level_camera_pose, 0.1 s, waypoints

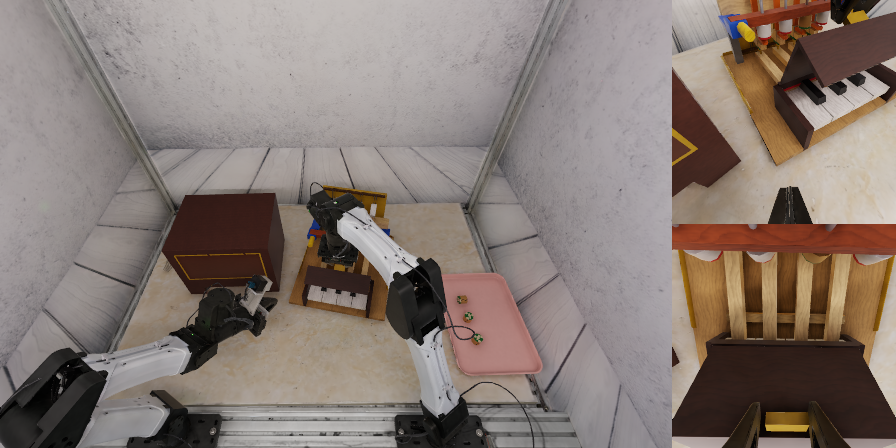R 5 724 506, 2 99 15, 98 1 -19, 35. L -177 776 413, 59 47 66, 75 -2 -66, 0. Camera 881, -1 74 67, 100 1 0
R501681377502599515598501481035 L456694353559547566575498434000

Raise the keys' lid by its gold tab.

R501681376501599513598502480046
